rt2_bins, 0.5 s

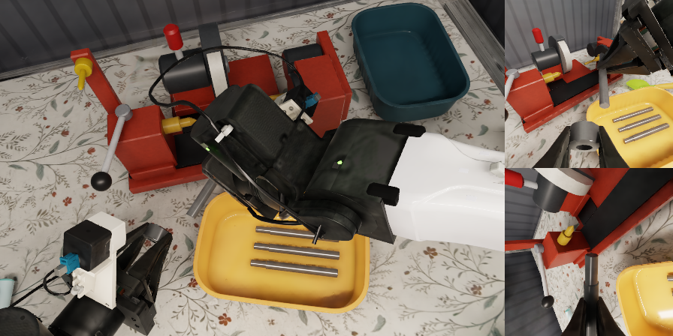R 318 -1 178, 62 34 -71, -48 -55 -68, 12. L 241 105 178, 75 -60 -26, -63 -78 0, 28. Camera 61 -12 625, 48 -4 -88, -22 -97 -8

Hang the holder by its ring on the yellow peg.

0 110 125 115 109 144 197 255 124 163 133 139 140 167 214
